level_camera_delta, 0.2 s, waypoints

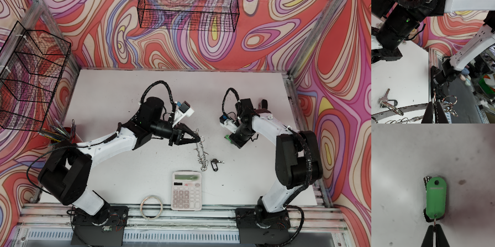R 235 902 432, -7 99 10, 72 -2 69, 2. L 46 713 350, 96 18 -23, -5 -67 -74, 1. Camera 932, 1 87 50, 100 -1 0

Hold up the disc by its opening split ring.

R503502490494500498498 L500500500500499500499
